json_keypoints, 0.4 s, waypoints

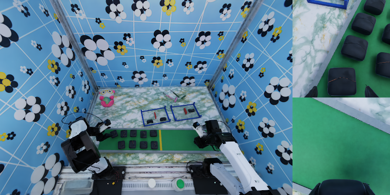R 167 -283 87, 29 11 -95, 39 -92 1, 52. L 232 321 104, 28 -65 -71, -91 -41 1, 63. Camera -112 64 893, 63 0 -77, -1 -100 -1
{"right": {"points": [132.3, -296.3, 201.4, 152.9, -249.8, 86.9, 180.8, -316.4, 87.6]}, "left": {"points": [198.6, 399.4, 189.1, 194.2, 304.5, 104.9, 270.1, 338.2, 103.9]}}

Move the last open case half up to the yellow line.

{"right": {"points": [155.7, -233.0, 204.9, 157.5, -182.3, 92.4, 203.3, -217.6, 92.1]}, "left": {"points": [198.6, 399.4, 189.2, 194.4, 304.5, 105.0, 270.0, 338.1, 104.0]}}
